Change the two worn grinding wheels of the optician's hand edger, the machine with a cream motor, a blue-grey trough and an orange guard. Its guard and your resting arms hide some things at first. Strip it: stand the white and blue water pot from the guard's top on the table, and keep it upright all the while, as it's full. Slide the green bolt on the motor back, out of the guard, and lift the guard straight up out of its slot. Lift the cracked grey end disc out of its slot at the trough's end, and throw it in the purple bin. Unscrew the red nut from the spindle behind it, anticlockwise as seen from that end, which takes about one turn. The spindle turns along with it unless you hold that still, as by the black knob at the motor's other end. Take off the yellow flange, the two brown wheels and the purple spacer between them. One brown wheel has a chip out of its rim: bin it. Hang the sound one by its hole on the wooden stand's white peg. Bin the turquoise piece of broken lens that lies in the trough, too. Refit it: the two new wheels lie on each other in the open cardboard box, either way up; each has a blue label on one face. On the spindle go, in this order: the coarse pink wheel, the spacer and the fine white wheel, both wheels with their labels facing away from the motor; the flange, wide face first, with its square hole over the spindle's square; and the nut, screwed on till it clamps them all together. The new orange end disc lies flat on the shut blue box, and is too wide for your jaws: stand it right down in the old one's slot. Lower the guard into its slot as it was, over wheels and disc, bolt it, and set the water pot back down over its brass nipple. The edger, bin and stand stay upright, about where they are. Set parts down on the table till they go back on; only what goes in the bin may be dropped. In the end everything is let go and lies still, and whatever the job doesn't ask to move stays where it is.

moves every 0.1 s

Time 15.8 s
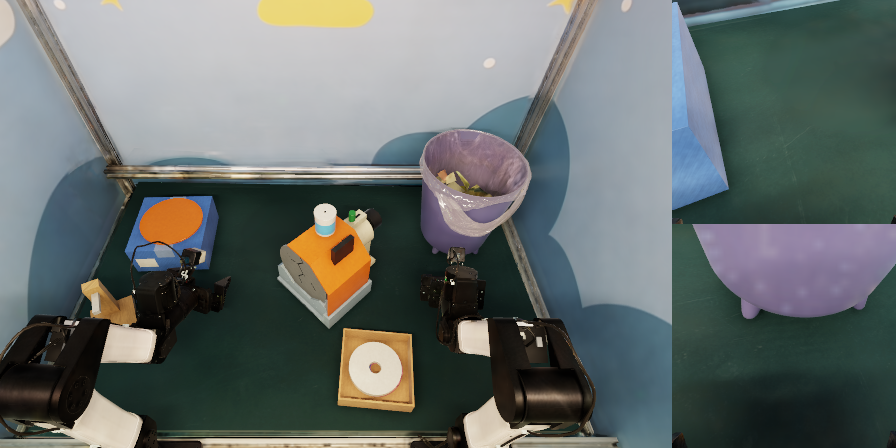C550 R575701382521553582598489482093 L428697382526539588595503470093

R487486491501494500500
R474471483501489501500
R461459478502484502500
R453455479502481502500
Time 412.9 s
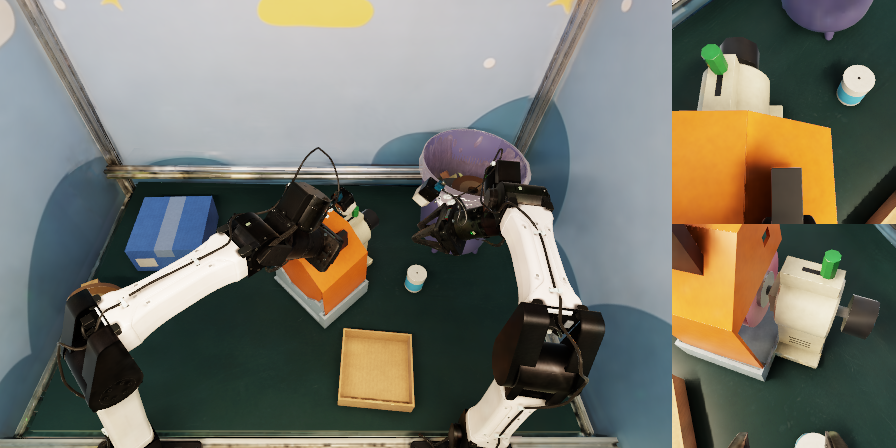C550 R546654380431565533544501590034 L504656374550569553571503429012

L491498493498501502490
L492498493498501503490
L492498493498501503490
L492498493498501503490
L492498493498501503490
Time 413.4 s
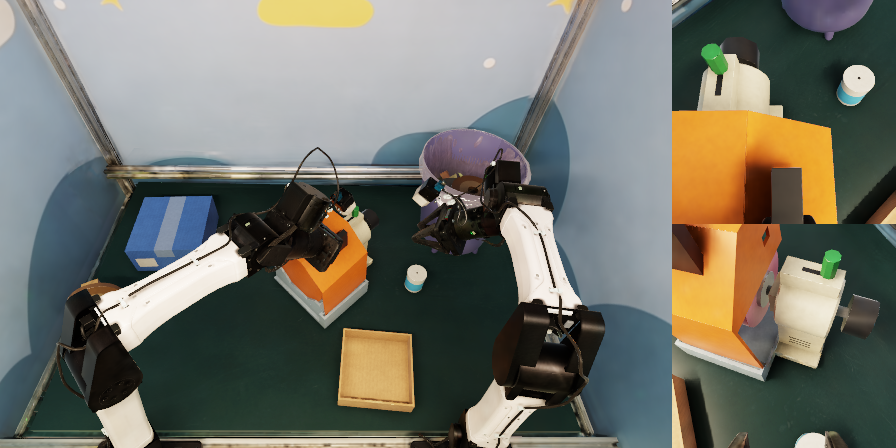C550 R546654380431565533544501590034 L504656374550569552571503429012

L492498494498501503490
L494498495
L495497496
L496497496
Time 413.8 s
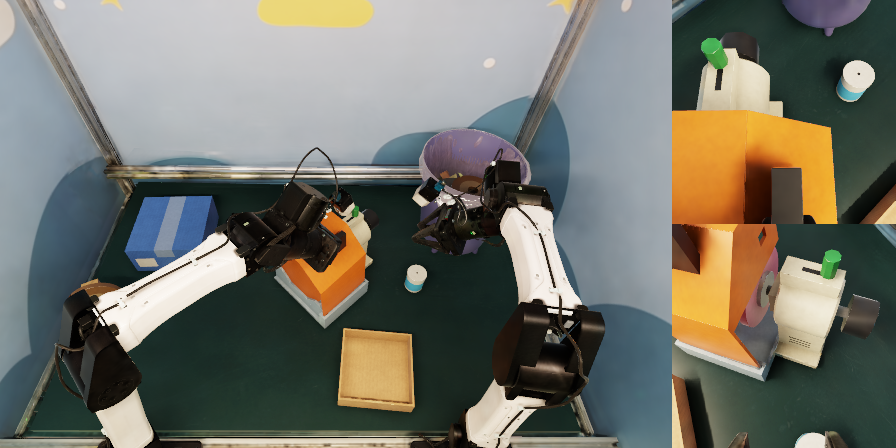C550 R546654380431565533544501590034 L503656374549570552570503429012

L496497496
L496497497
L497497497
L498499498
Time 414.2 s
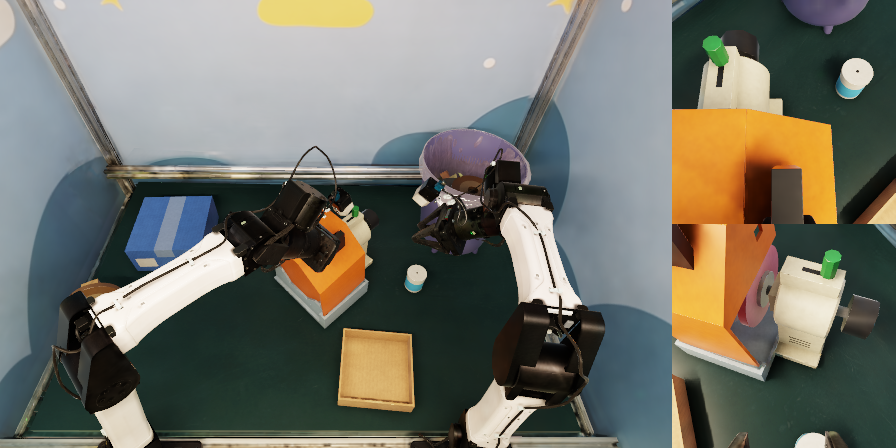C550 R546654380431565533544501590034 L503655373549570551570503429012

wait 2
L500502501
L500502501
L500502501
L500502501
L500502501
L500502501
L500502501
L501503503499500501490
L502504504498500502490
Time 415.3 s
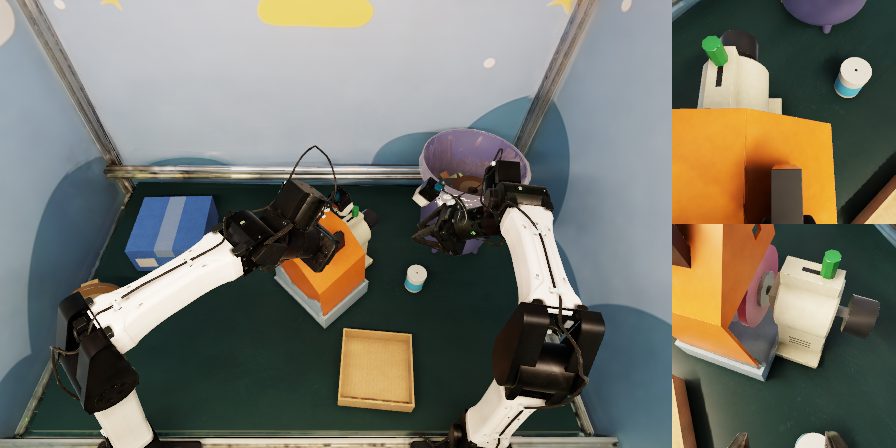C550 R546654380431565533544501590034 L502654373549571551570503428012

L502504506497500502490
L504507508496500503490
L506512510495499503490
L508517510494499504490
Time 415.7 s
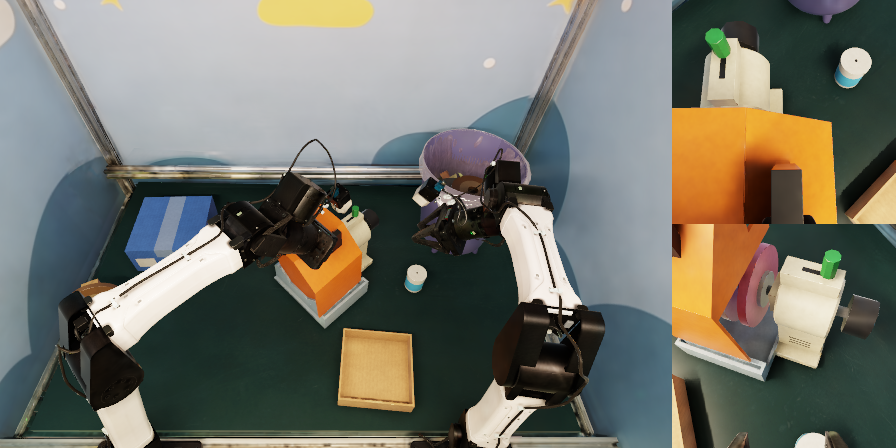C550 R546654380431565533544501590034 L501653372546575548569503428012

L512517514495499502490
L515516517496499501490
L516516518497499500490
L516516518497499500490
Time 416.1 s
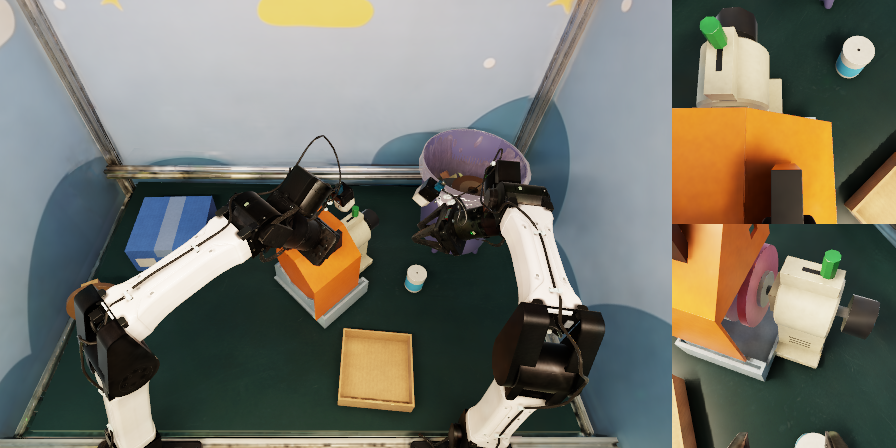C550 R546654380431565533544501590034 L501654373544578544569502428012

L516518518
L516519517498499500490
L516521516
L516524516
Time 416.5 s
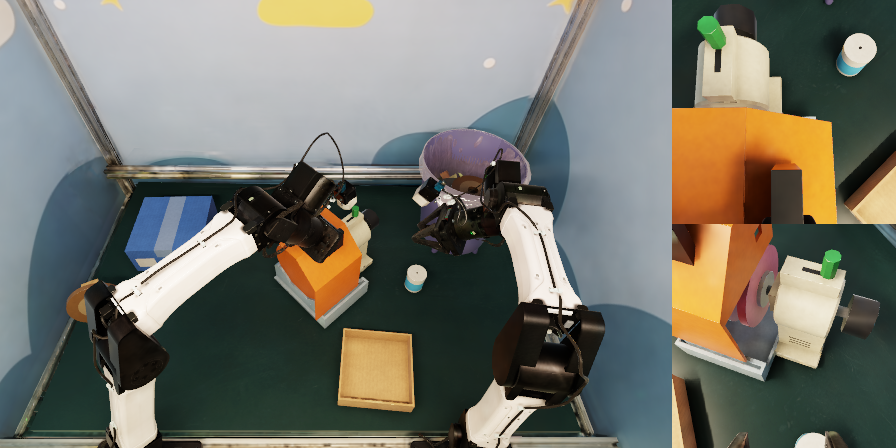C550 R546654380431565533544501590034 L502654374543580542569501428012

L516527516
L516530516
L516530516
L516533515
L515536515
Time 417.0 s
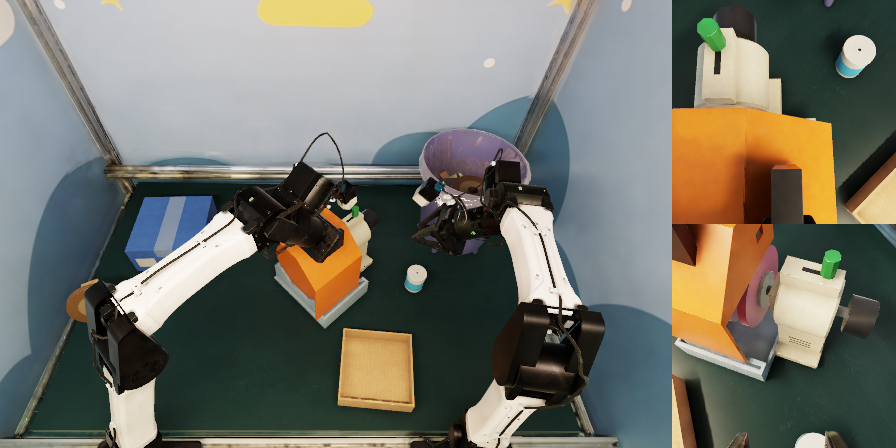C550 R546654380431565533544501590034 L502654374544579543569501428012

L515537515
L515539515
L515542514
L514543513
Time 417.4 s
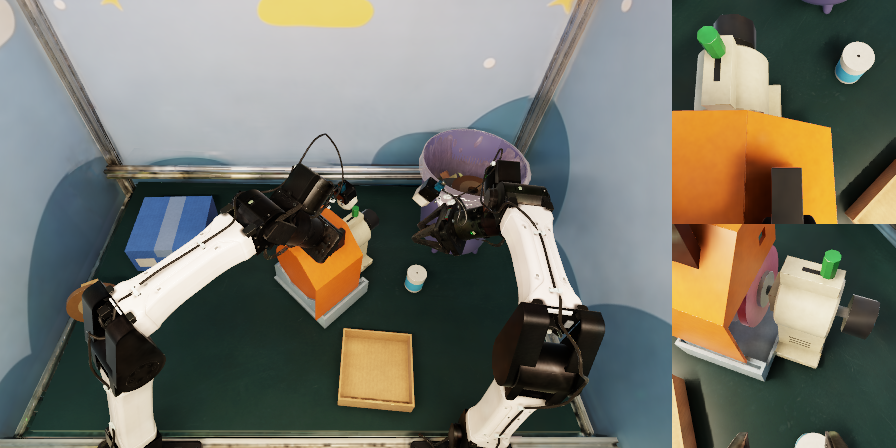C550 R546654380431565533544501590034 L503655375545578544569501427012

L513542512497498501490
L512542512497498501490
L512542511496498502490
L511542511496498502490
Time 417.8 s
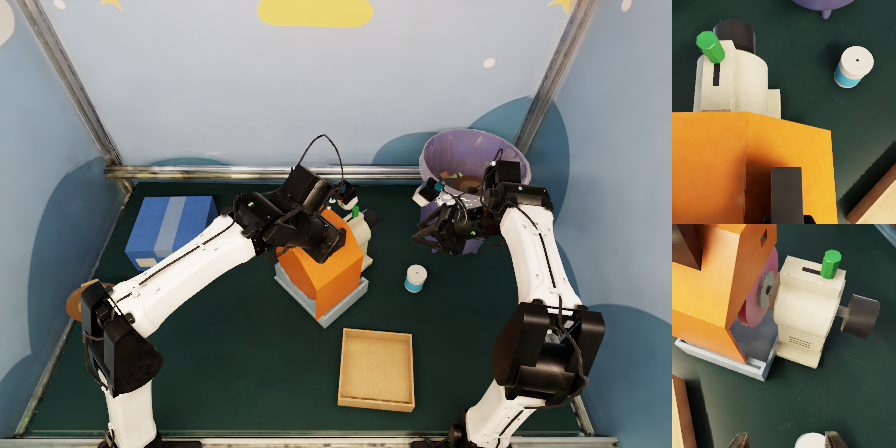C550 R546654380431565533544501590034 L503655375546576545568501427012

L511542511496498502490
L511542511496498502490
L511542510496498503490
L510541510495498503490
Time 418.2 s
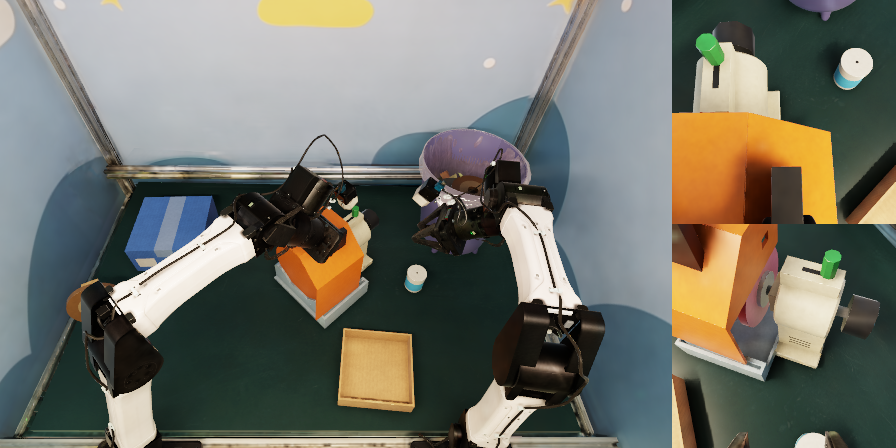C550 R546654380431565533544501590034 L504655376547576545568501427012

L510541509495498503490
L510541509495498503490
L510541509495498503490
L509540508495498503490
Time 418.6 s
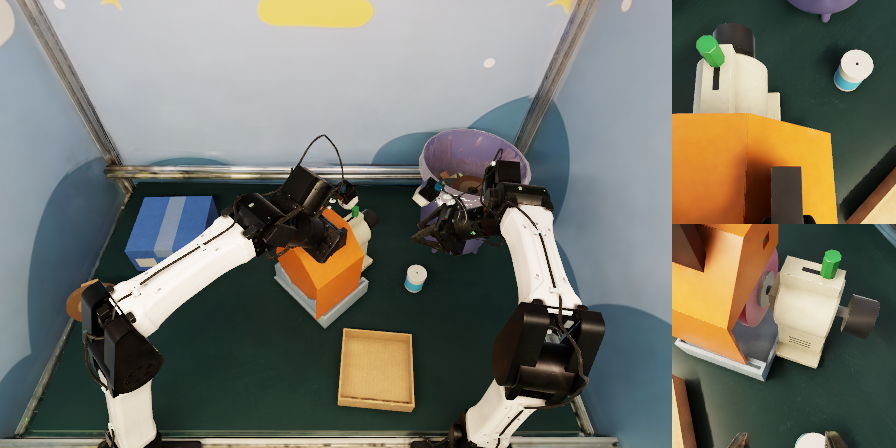C550 R546654380431565533544501590034 L504655376547576545568501427012

L509540508495498503490
L509540508495498504490
L508540507495498504490
L508540507495498504490
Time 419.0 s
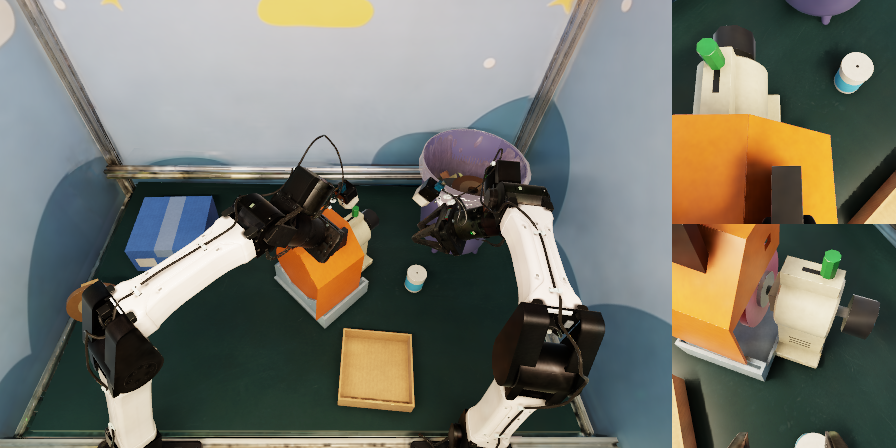C550 R546654380431565533544501590034 L504655376548575546569501427012

L507539507495498504490
L507539506494498504490
L507539506494498504490
L507539506494498505490
L507539506494498505490
L507539506494498505490
L507539506494498505490
L506539505494498505490
L506539505494498505490
L506539505494498505490
L500500500500500500490
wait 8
L502501500
L504501499
L505501499500499500490
L504501500
L504501502
L505502503
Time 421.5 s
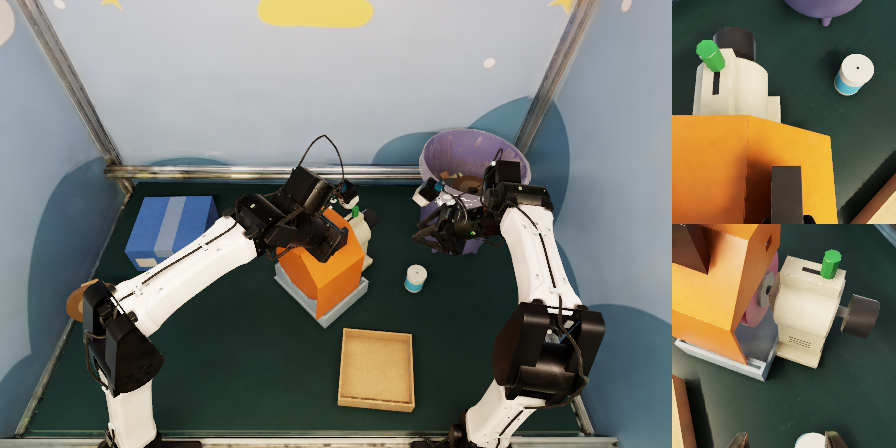C550 R546654380431565533544501590034 L505655377548575546569500427012

L505502504
L506502505
L508502506
L509501507
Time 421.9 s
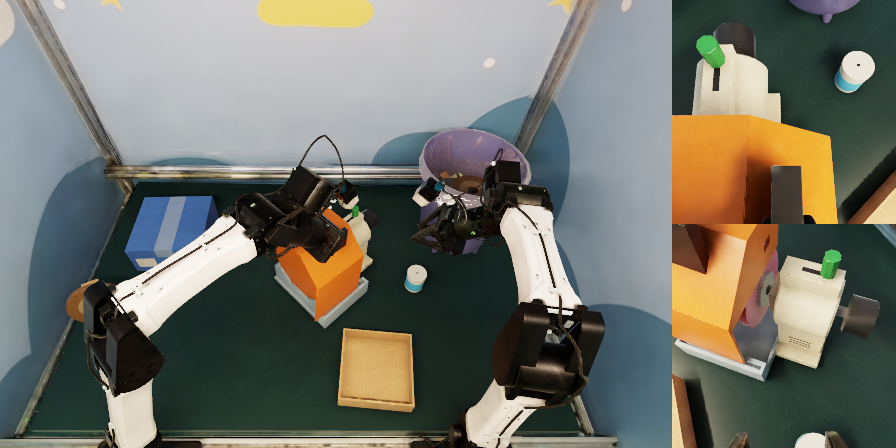C550 R546654380431565533544501590034 L504656376547576545569500428012

L510502508
L510502508
L510501508
L511502509502498499490
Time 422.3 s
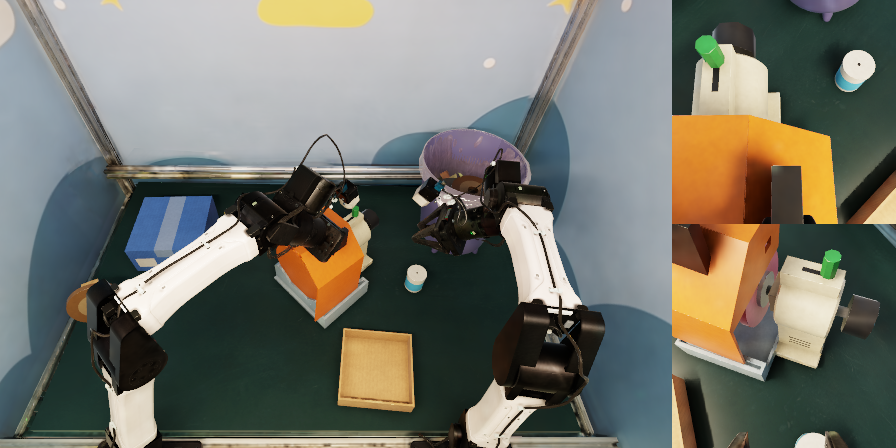C550 R546654380431565533544501590034 L505656377547576545569500428012

L511502509502498498490
L511501509503498498490
L511501509503498497490
L511501509504498497490
L511502510504498496490
L511502510504498496490
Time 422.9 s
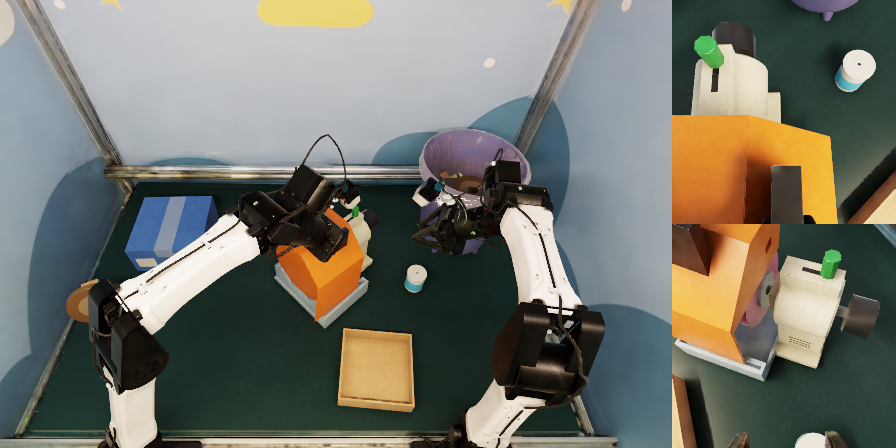C550 R546654380431565533544501590034 L505656377546577545569501428012

L511502510505498495490
L510501509505498495490
L509501508504499496490
L508500506503499497490
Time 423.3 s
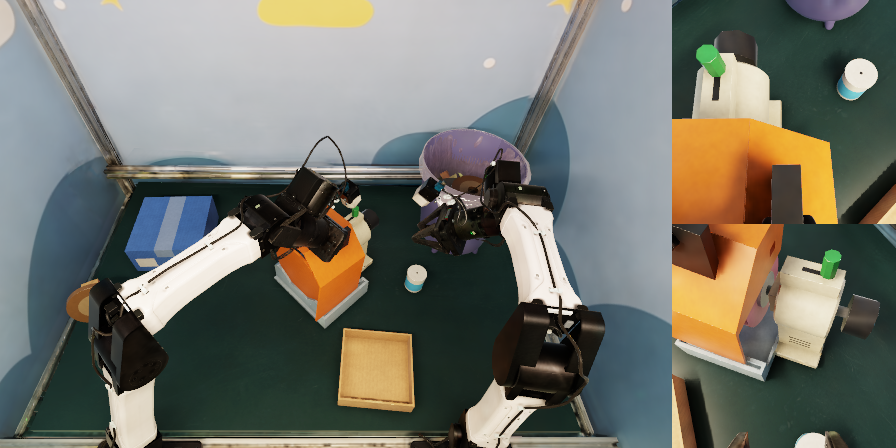C550 R546654380431565533544501590034 L506656378547575547570501428012

L507500505503499497490
L506499505503499497490
L505499504502500498490
L503498503
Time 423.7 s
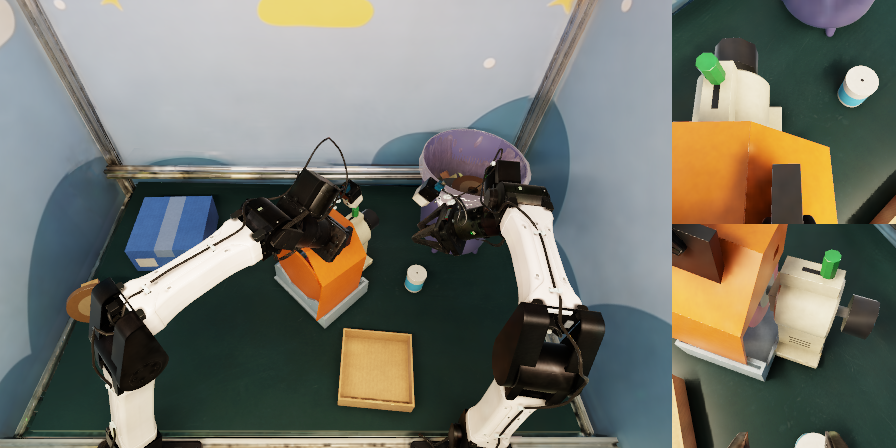C550 R546654380431565533544501590034 L507657379548573549570501429012

L502498502
L502498502
L502498502
L502498502
L501498501
L501498501
L501498501
L501498501
L501497500
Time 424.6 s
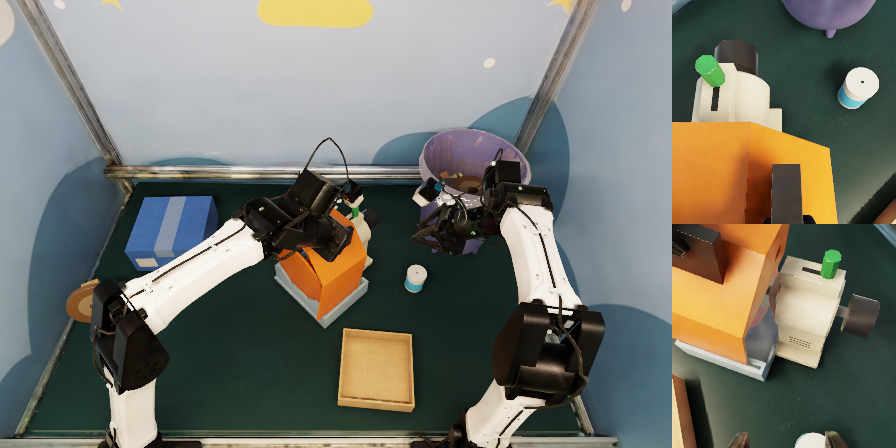C550 R546654380431565533544501590034 L508657379548573549570501429012

L500497500
L500498500
L500497499
L500495500
L500493500
L500491500
L499488499
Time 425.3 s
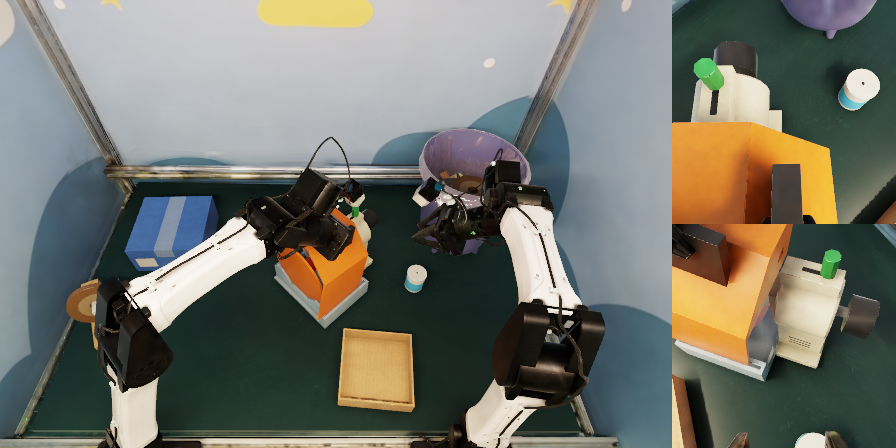C550 R546654380431565533544501590034 L508657380548573548570501429012

L499487499
L498486499502500498490
L498485498503500497490
L498485498504500496490
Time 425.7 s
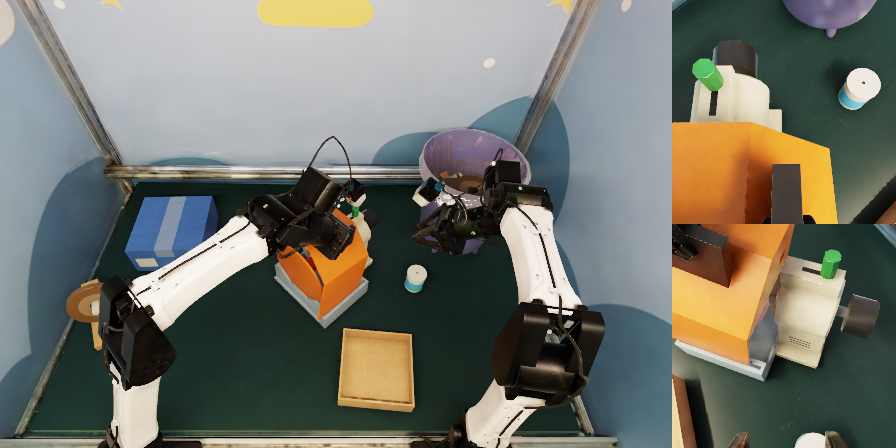C550 R546654380431565533544501590034 L509657380548574548570501429012

L498485498504500495490
L497485498504500495490
L497485497504500495490
L497486497505500495490
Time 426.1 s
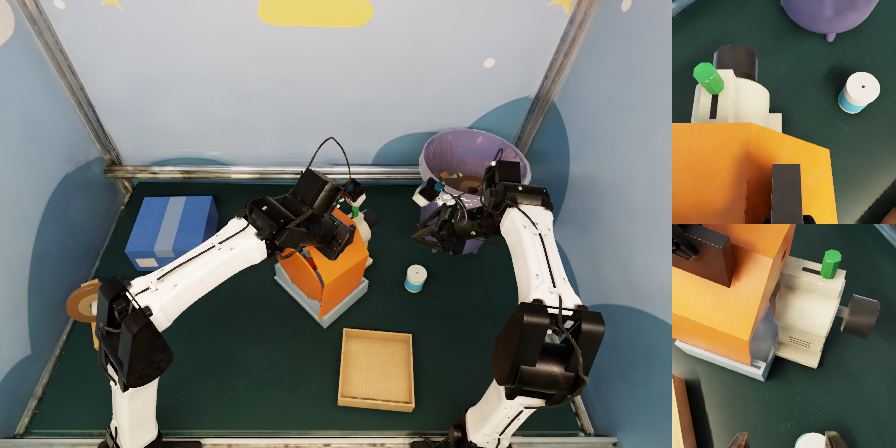C550 R546654380431565533544501590034 L509657380549572549570501429012

L497486498504500495490
L498486498503500496490
L499488499503500497490
L499488499502500497490
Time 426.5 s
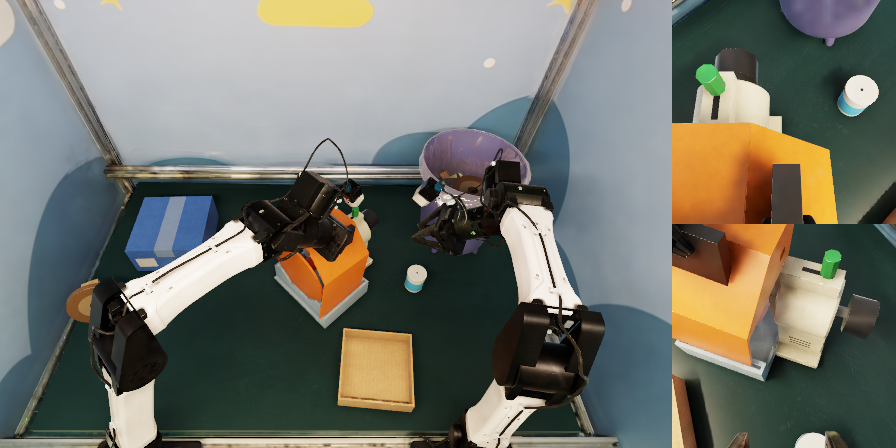C550 R546654380431565533544501590034 L508657380550570550570501429012

L498488500502500498490
L499489500
L500489499
L500489499
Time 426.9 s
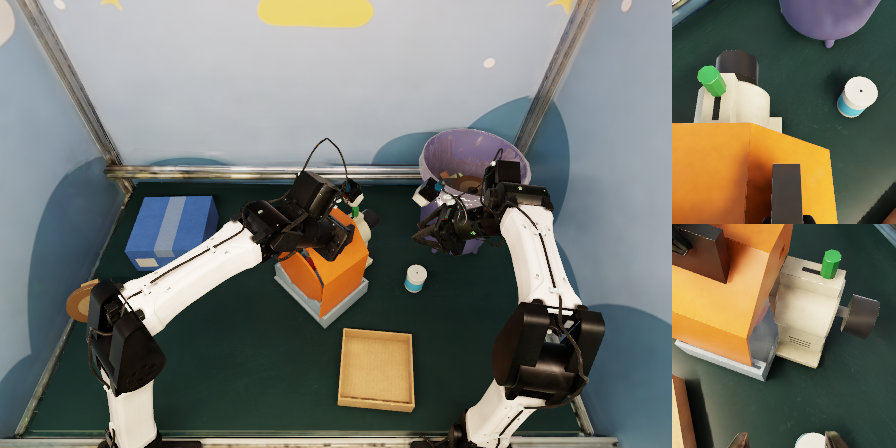C550 R546654380431565533544501590034 L508656380551570551570501429012

L499491500
L500494500
L500496501
L501497501
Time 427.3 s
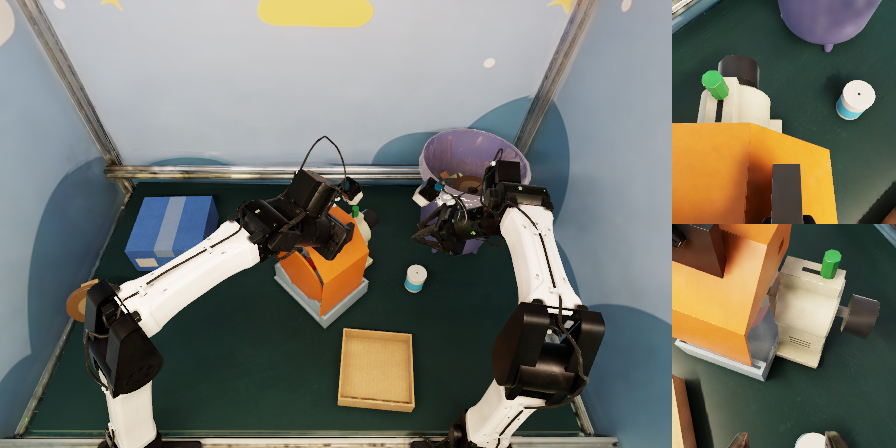C550 R546654380431565533544501590034 L508654380551569551570501429012

L501498501
hold
L500503500
L499504500
L499504500
L500504499
L500504499
L500503500
L500505500
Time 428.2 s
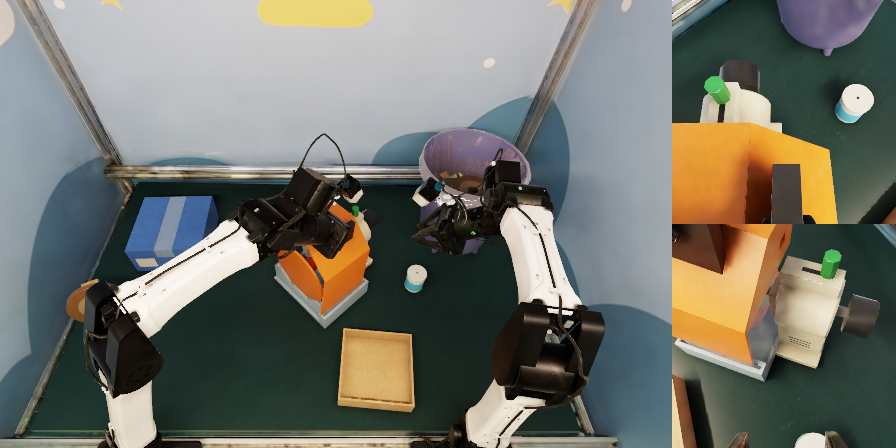C550 R546654380431565533544501590034 L508653380552568552570501429012

L500506500
L500507500500500500490
L500508500
L500507500501500499490
L500506500502500498490
L500503501503500497490
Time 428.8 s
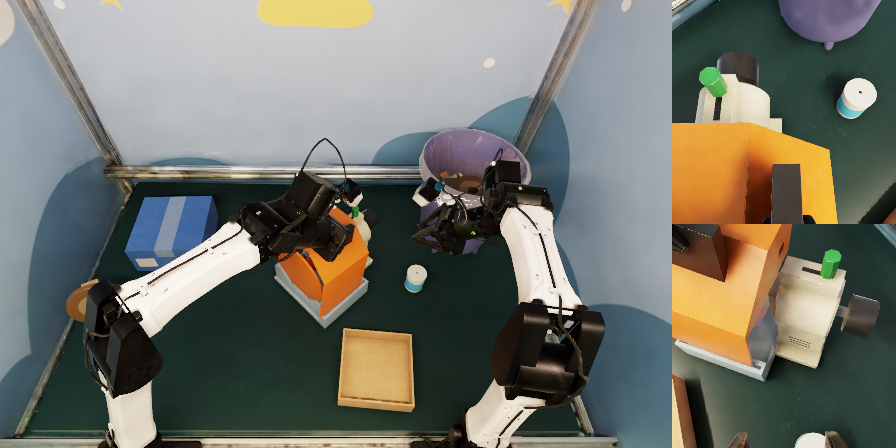C550 R546654380431565533544501590034 L508656380551569551570501429012

L500498500504500496490
L501496501504500496490
L501497501503500497490
L501497501503500497490
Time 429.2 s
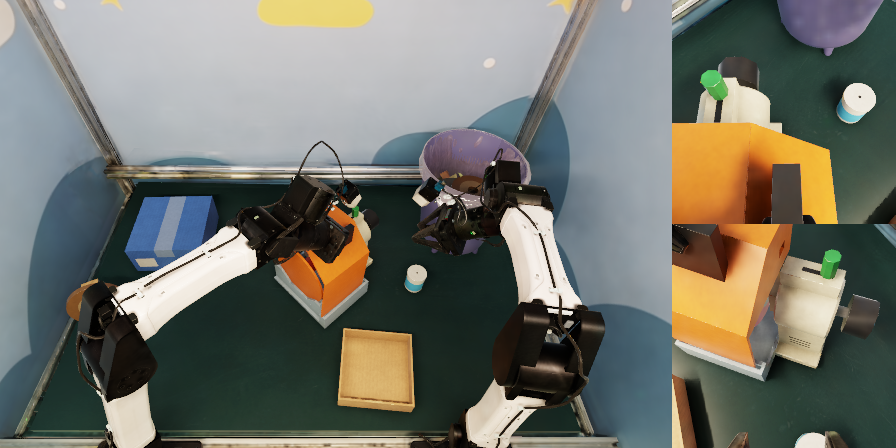C550 R546654380431565533544501590034 L508656379553567553570501429012

L500497501503500497490
L500498500502500497490
hold
hold
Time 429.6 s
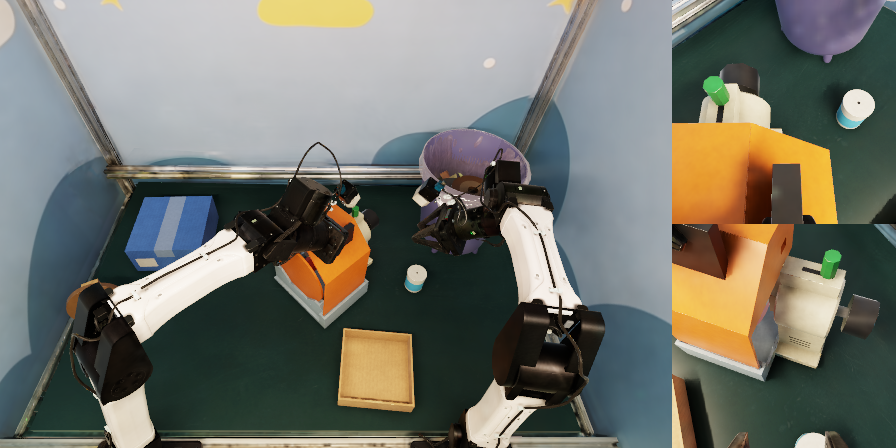C550 R546654380431565533544501590034 L508655380554564554570501429012

hold
hold
hold
hold
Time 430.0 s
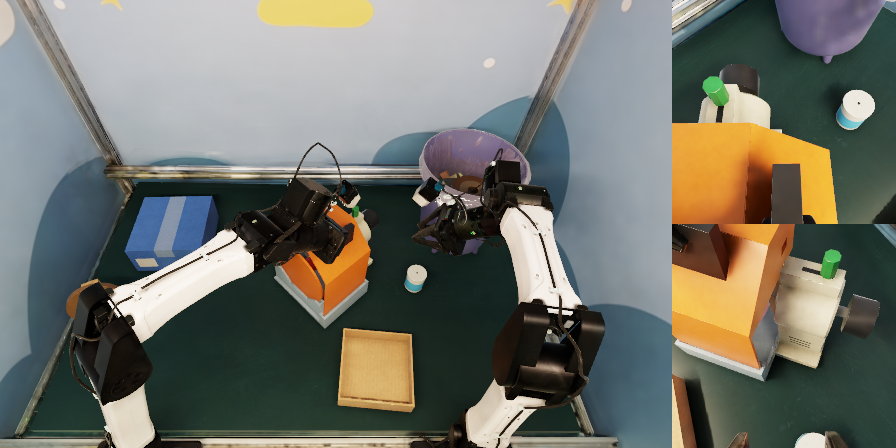C550 R546654380431565533544501590034 L508655380554564554570501429012

hold
L500500499
L500502499
L500503499
L500504499
L500505499500500500490
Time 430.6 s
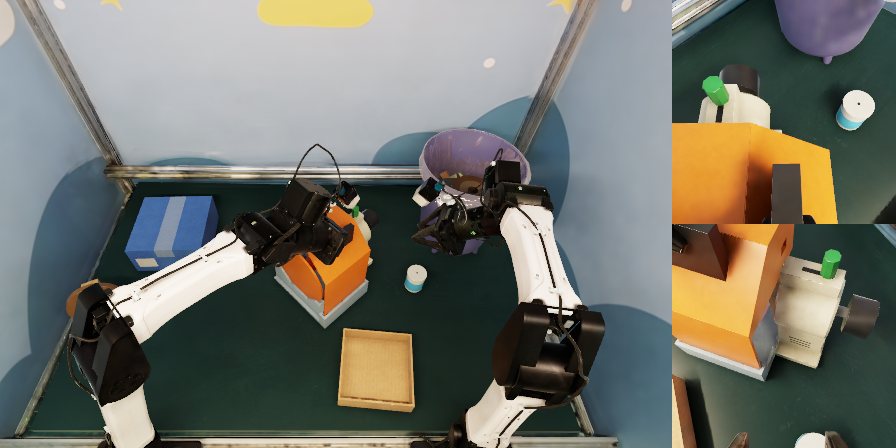C550 R546654380431565533544501590034 L508656379555563555570501429012

L499506499
L499506499501499500490
L498506499
L498505499501499499490
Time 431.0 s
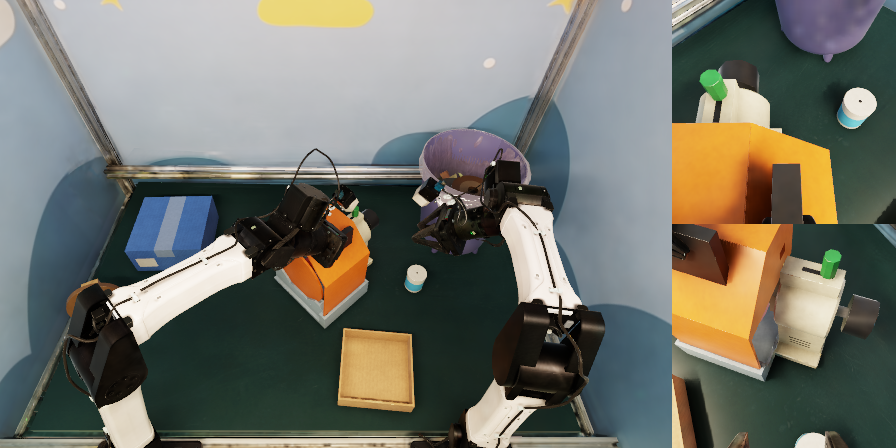C550 R546654380431565533544501590034 L507658379555563555570501429012

L497505500
L498503501
L499503501
L499502501
